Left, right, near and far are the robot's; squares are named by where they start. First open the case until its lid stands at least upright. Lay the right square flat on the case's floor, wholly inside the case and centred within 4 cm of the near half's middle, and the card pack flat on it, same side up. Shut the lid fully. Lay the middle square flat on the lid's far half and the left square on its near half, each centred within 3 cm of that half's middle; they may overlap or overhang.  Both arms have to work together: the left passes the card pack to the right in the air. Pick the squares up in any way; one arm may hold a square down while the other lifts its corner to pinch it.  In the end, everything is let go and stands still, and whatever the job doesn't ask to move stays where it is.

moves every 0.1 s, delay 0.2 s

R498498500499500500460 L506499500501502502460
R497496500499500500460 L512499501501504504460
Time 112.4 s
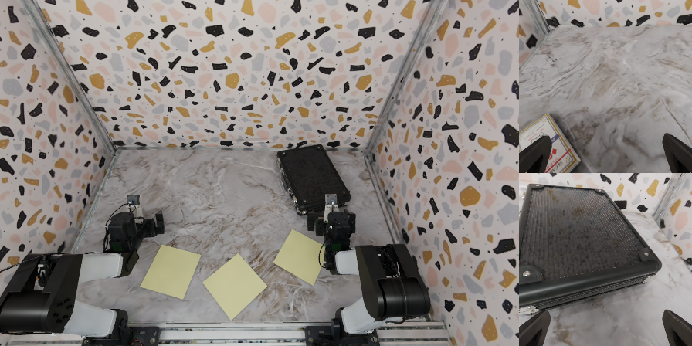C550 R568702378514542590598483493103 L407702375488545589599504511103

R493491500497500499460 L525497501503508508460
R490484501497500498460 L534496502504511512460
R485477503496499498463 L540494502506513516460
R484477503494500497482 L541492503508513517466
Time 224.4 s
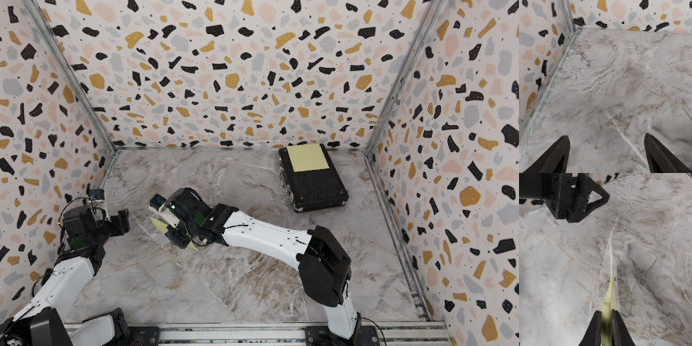C550 R443676347438573529544502590008 L390687366486552584599500516070

R550452524502515501493
R538461517502511501493
R529470511502508501493
R525474508502507501493
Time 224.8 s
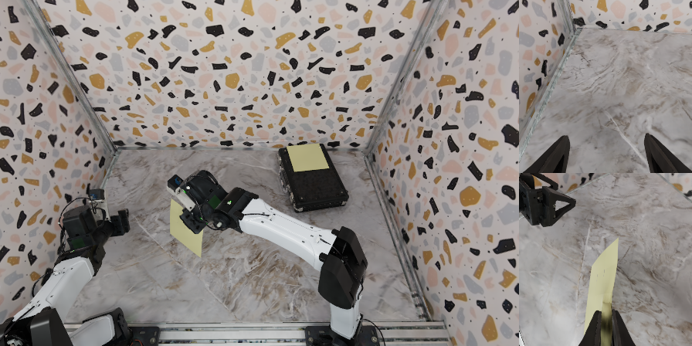C550 R456666354443574537556501583008 L390687366486552584599500516070

R522473506502506502493
R520472506503506502493
R519473505503506502493
R518474505503505502493
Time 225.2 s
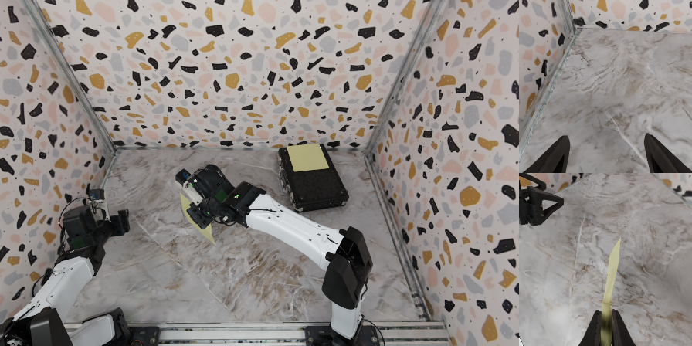C550 R460664356446575538559501581008 L390687366486552584599500516070

R518472506503506502493
R519471506503506503493
R517471505503505503493
R515471504504505503493
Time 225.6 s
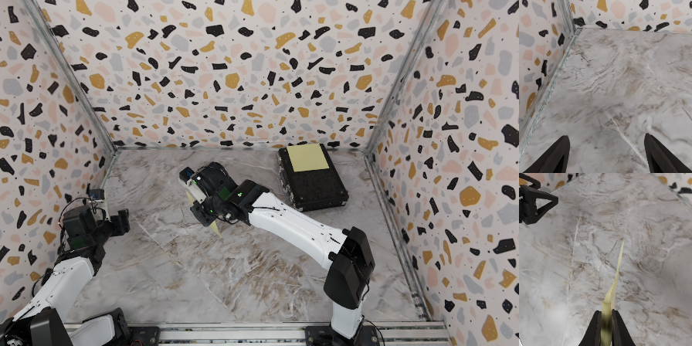C550 R463664357447576538560501580008 L390687366486552584599500516070

R512472502504504503493
R510473501504504503493
R510473502504504503493
R510473502504503503493
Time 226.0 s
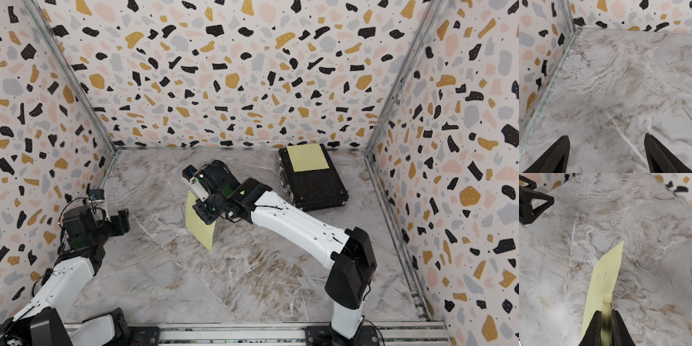C550 R464663358448576539561501579008 L390687366486552584599500516070

R508475502503503504493
R506484502502503503493
R504496502
R501505501
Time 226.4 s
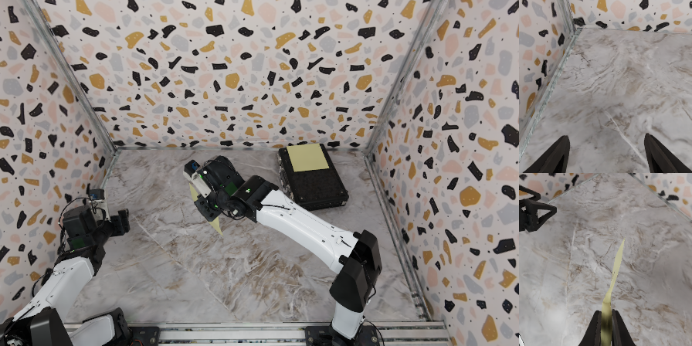C550 R466656358446573542562501578008 L390687366486552584599500516070

R500508500
R499507500
R499507500
R499506500
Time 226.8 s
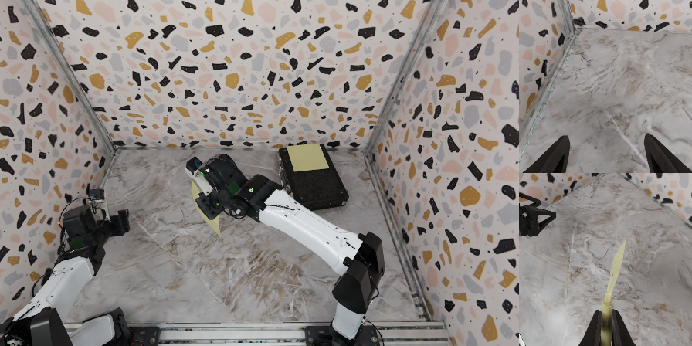C550 R467655359446572544564501577008 L390687366486552584599500516070

R499506500
R499506500
R499506500
R499506500
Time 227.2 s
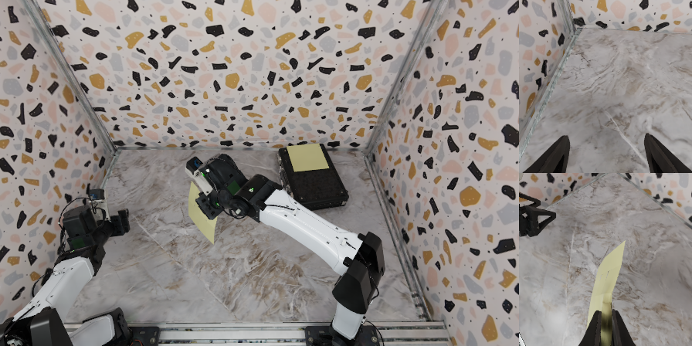C550 R467655359446572544564501577008 L390687366486552584599500516070

R499506500
R499505501
R499503501
R499502501
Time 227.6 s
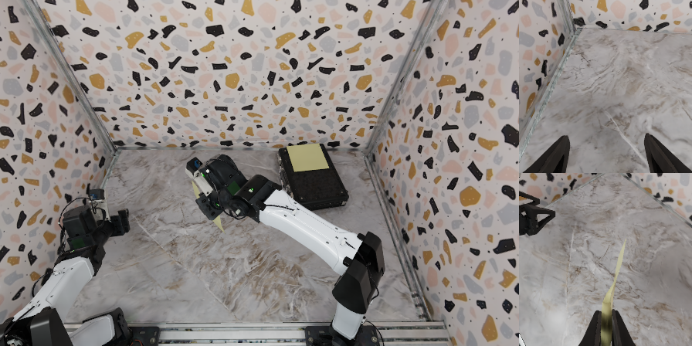C550 R467656358446573543564501577008 L390687366486552584599500516070

hold
hold
hold
hold
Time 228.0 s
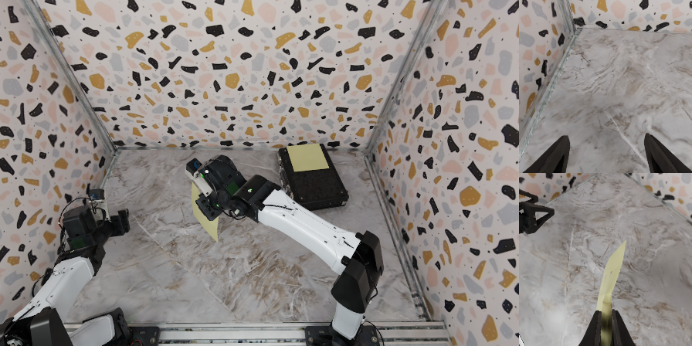C550 R467657359447573543564501577008 L390687366486552584599500516070

hold
hold
hold
hold
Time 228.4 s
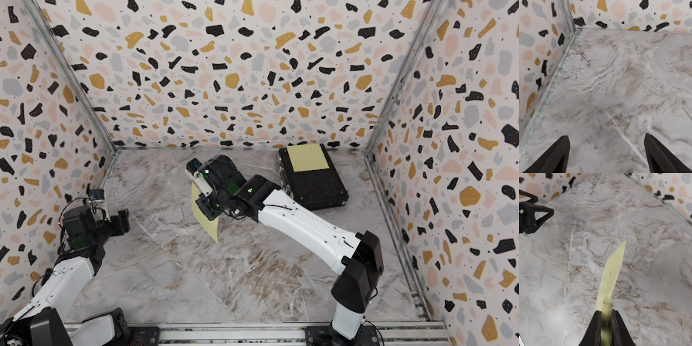C550 R467657359447573543564501577008 L390687366486552584599500516070

R507499504501501500493
R514498509501503500493
R527497515500507500493
R535491519501509501493
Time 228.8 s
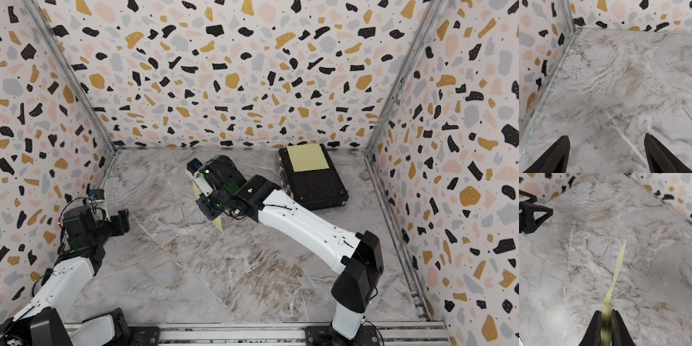C550 R468658359448574543564501576008 L390687366486552584599500516070

R538487518502509502493
R539482517503510503493
R539479516504510503493
R539480517504510503493
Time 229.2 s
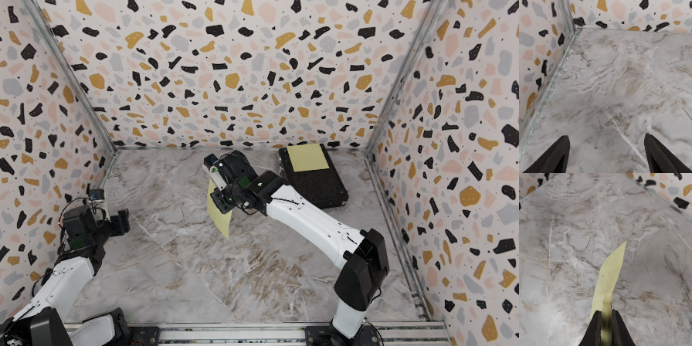C550 R478661367454576547572501570008 L390687366486552584599500516070

R531482513503508502493
R531484513503508502493
R533485514503508502493
R540484516503510502493
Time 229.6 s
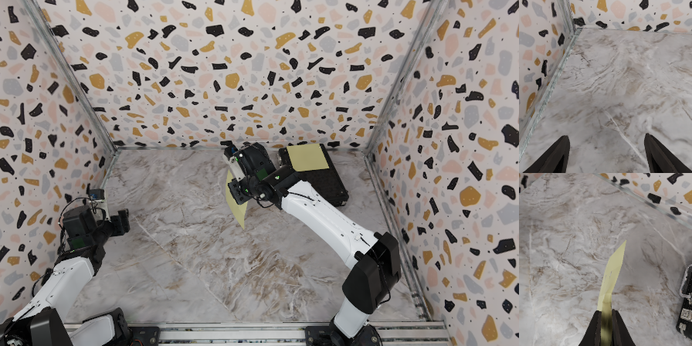C550 R489659373459575552579501561008 L390687366486552584599500516070

R532483512503508502493
R531483511503507502493
R531484511503507501493
R537485514503509501493
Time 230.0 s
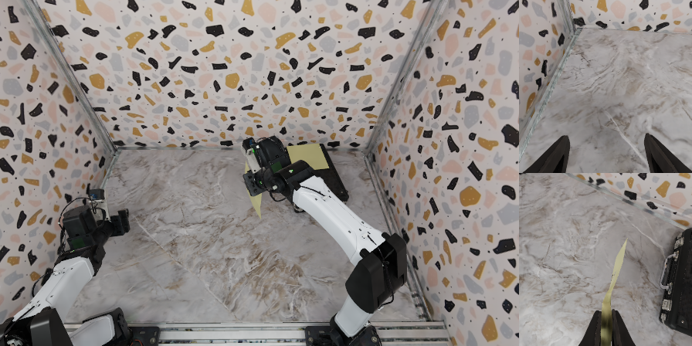C550 R501659380465575556585501552008 L390687366486552584599500516070

R531485511503507501493
R531484510503506501493
R531484511503506501493
R537484514503507501493
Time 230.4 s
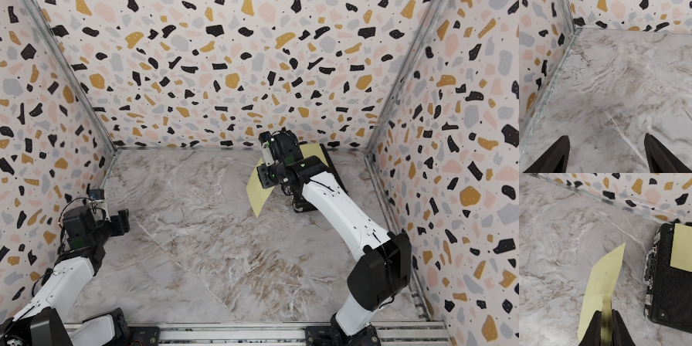C550 R511658386471575560590501543008 L390687366486552584599500516070

R530484511503505501493
R528484511503505501493
R528485512503505501493
R533485515502507501493
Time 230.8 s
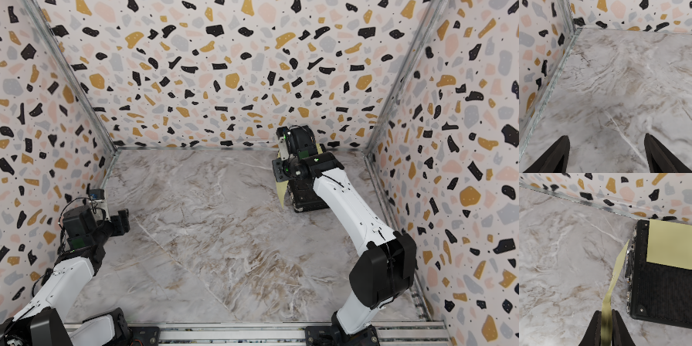C550 R523658391477575563594500534008 L390687366486552584599500516070

R526487512502505501493
R526494510502506500493
R527502508501508500493
R522503507500506500493
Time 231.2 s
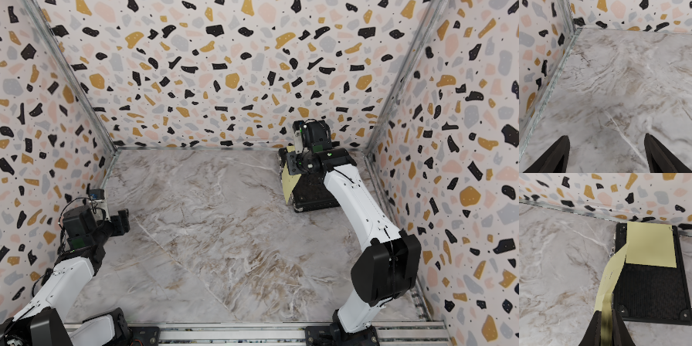C550 R534656396483573566597501525008 L390687366486552584599500516070

R526512506500505500493
R526518506
R524522505
R526517505
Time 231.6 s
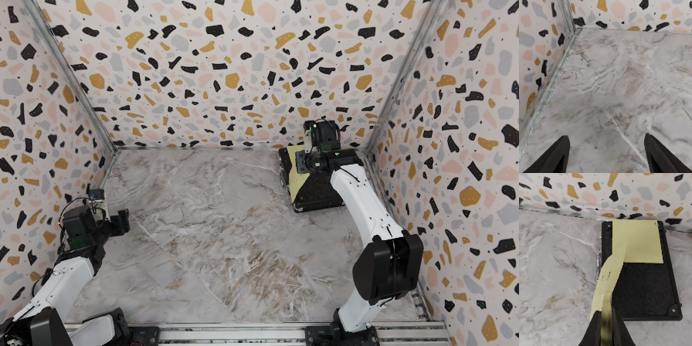C550 R542659398487574566598501518008 L390687366486552584599500516070

R526511508505498501493
R523507508505497501493
R524508508505496500493
R524509508505495500493
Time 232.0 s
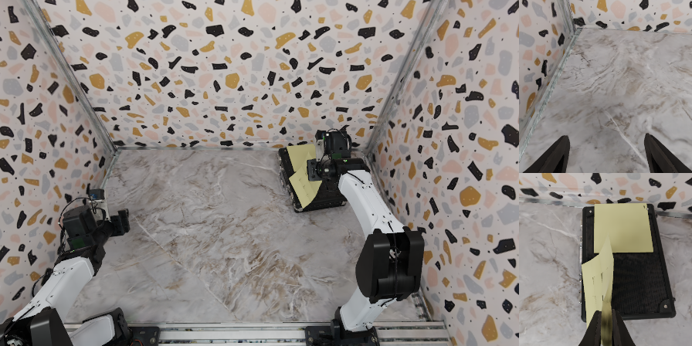C550 R553670399490576564599501514008 L390687366486552584599500516070

R521512507504495500493
R522517507503496500493
R521521509503495500493
R518521508503495500493
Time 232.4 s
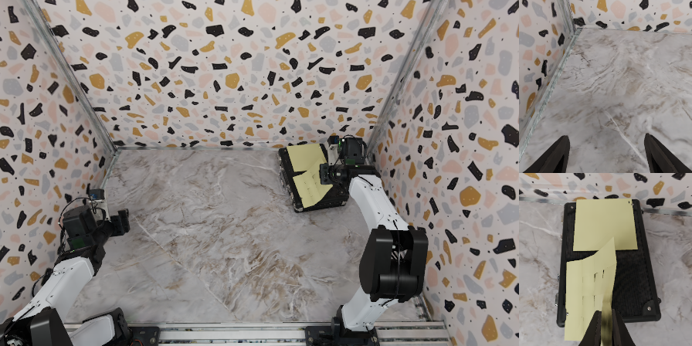C550 R564675400490575566599501514008 L390687366486552584599500516070

R518525508503496500493
R517526508503496500493
R513521508503495500493
R510520507503496500493
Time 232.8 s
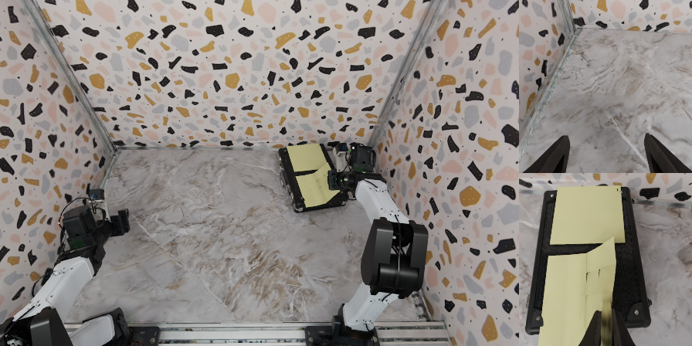C550 R572684401490575566599501514008 L390687366486552584599500516070

R506518507504496500493
R503519506504496500493
R504522506503496501493
R503520506503496501493
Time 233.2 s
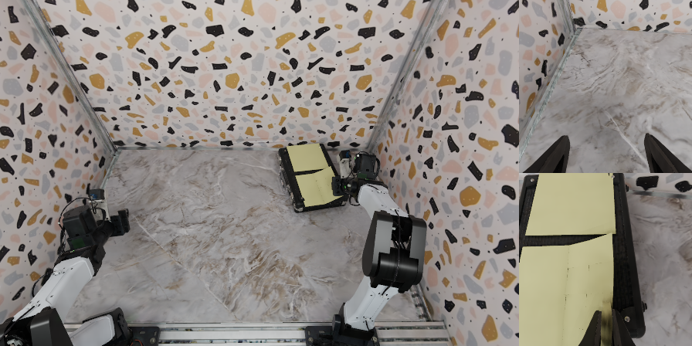C550 R577693402490575566599501514008 L390687366486552584599500516070

R502518505503497500493
R499510505503497500493
R497505505503497500493
R497500504502497500517
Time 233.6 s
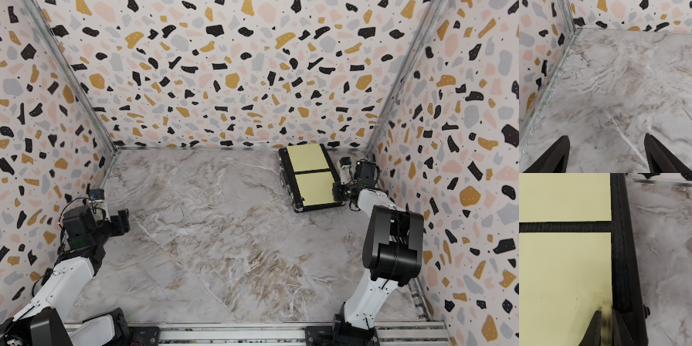C550 R579701403489574566599501515008 L390687366486552584599500516070

R497500502501497500517
R497501501500497501514
R497501501
R497500501
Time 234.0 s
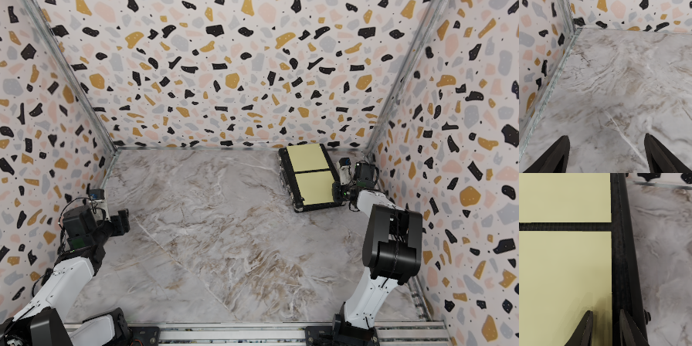C550 R579701404489573567599500516024 L390687366486552584599500516070

R497499501
R497497501
R498495501
R498487500
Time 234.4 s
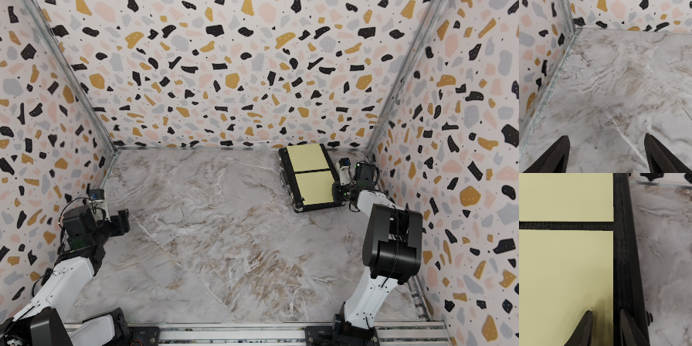C550 R579702404487573567598501517024 L390687366486552584599500516070

R499479499
R497463490501500500540
R495449480501500499540
R493448467502500499537
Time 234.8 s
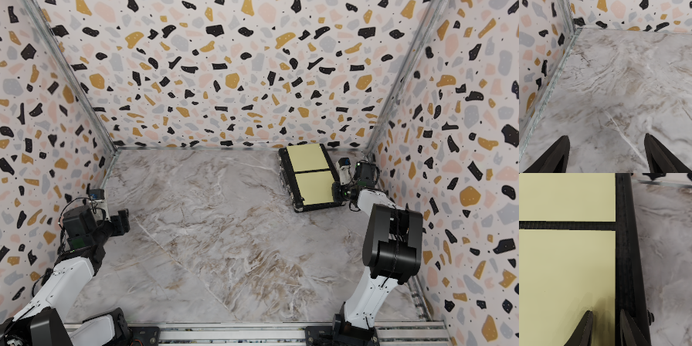C550 R578701403486574566598502518033 L390687366486552584599500516070

R492454460502500499517
R491471454500501500509
R493490462497501501500
R494496465496501501500
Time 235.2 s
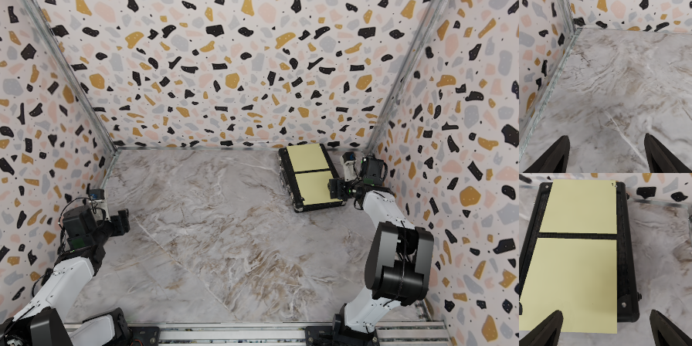C550 R577686396487571569598500518080 L390687366486552584599500516070

R495495468
R495492467
R496489471
R497490476
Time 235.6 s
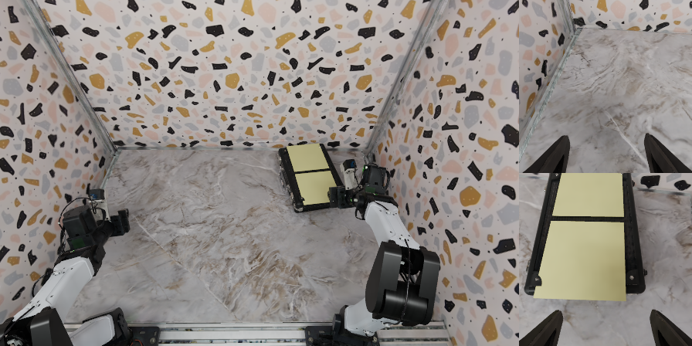C550 R575685386487573567598501518080 L390687366486552584599500516070

R497494481
R497496482
R498496484
R498495484
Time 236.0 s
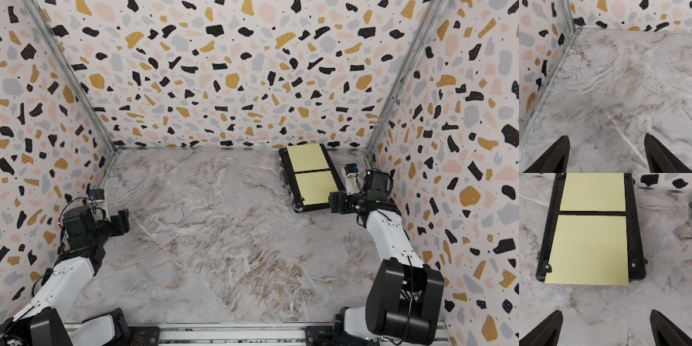C550 R574683381487573568598501518080 L390687366486552584599500516070

R498494484
R497494484
R497495486
R498496489
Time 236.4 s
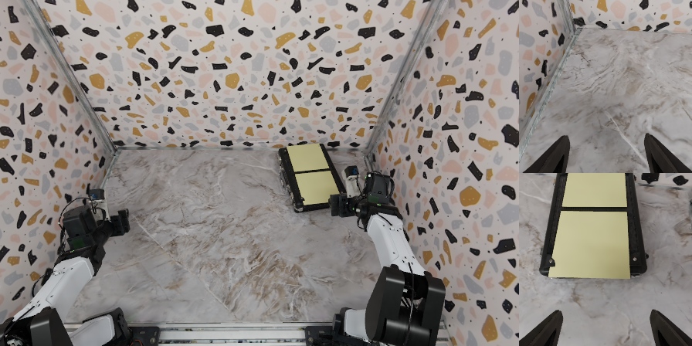C550 R574683378487573567598501518080 L390687366486552584599500516070

R499497491
R499497492
R499497493
R499497493
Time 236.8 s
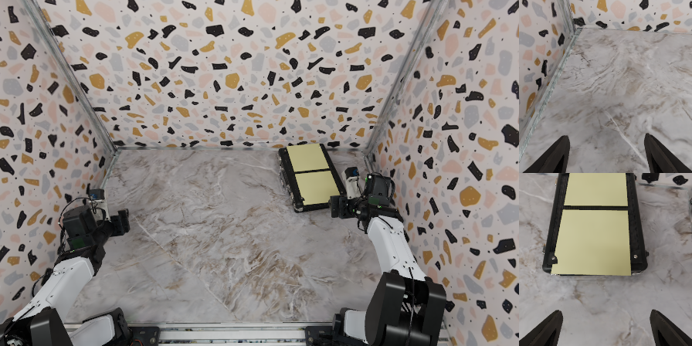C550 R573682376487573567598501518080 L390687366486552584599500516070

R499497494
R500499496
R500500498
hold
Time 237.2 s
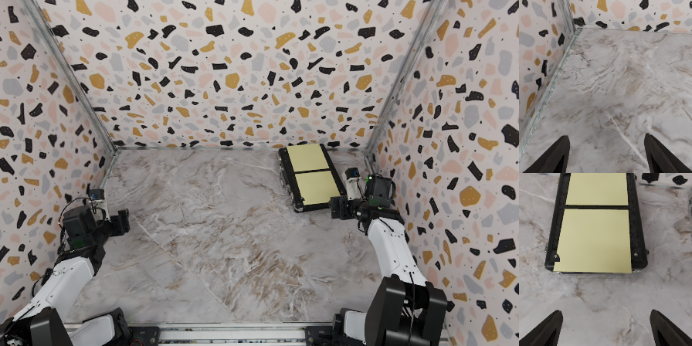C550 R573681375487573567598501518080 L390687366486552584599500516070

hold
hold
hold
hold
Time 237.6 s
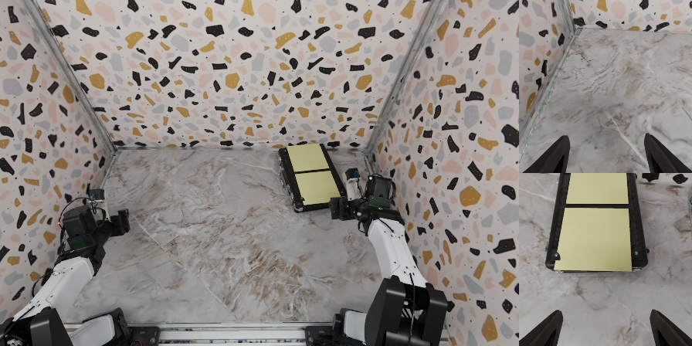C550 R573681374487573567598501517080 L390687366486552584599500516070

hold
hold
hold
hold
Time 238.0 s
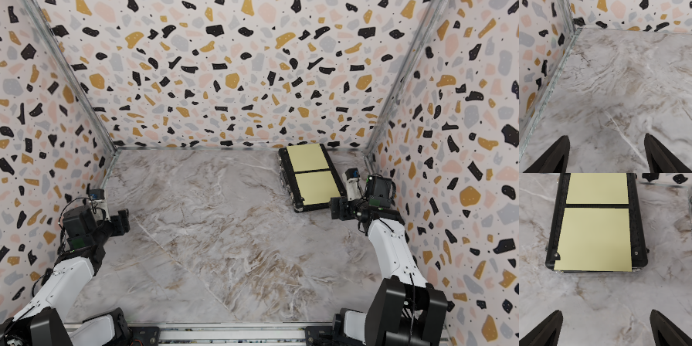C550 R573681374487573567598501517080 L390687366486552584599500516070

hold
hold
hold
hold
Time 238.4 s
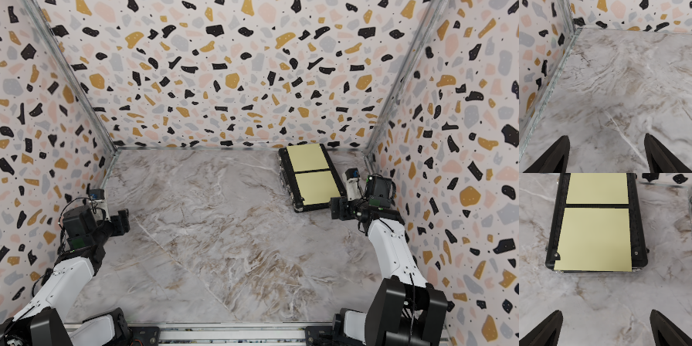C550 R573681374487573567598501517080 L390687366486552584599500516070

hold
hold
hold
hold
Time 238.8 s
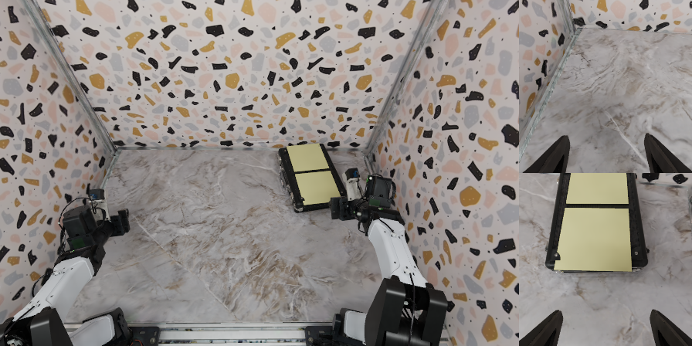C550 R573681374487573567598501517080 L390687366486552584599500516070

done
